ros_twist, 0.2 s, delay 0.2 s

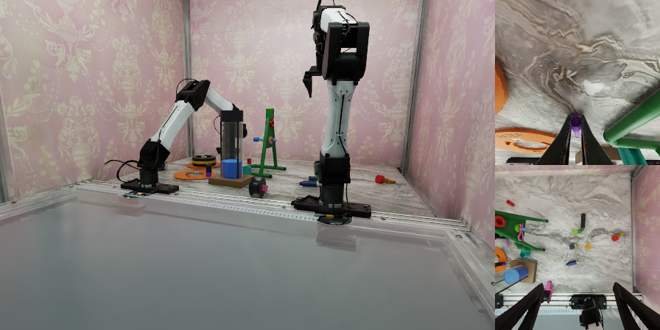R 258 -246 328, 42 0 -91, -1 -100 -1, 94. L 384 177 15, -17 -2 -98, 15 -99 0, 13. Camera -796 -343 273, 92 33 -19, 34 -94 0

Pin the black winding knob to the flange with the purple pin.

right_twist: {linear: {x: 0.000, y: 0.000, z: 0.000}, angular: {x: 0.00, y: 0.00, z: 0.00}}
right_gripper: {position: 0.094}
left_twist: {linear: {x: -0.006, y: 0.002, z: 0.084}, angular: {x: 0.01, y: 0.01, z: 0.04}}
left_gripper: {position: 0.000}
